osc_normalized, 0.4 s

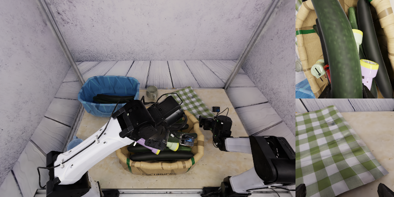R 395 -328 80, 89 -6 -44, -7 -100 -1, 88. L 166 0 317, 29 -32 -90, -88 29 -39, 34. Camera -70 61 803, 66 -1 -75, -3 -100 -1

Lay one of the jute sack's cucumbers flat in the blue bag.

[0.000, 0.000, 0.000, 0.000, 0.000, 0.000, -1.00, -0.001, 0.001, -0.006, 0.004, -0.001, 0.003, 0.38]
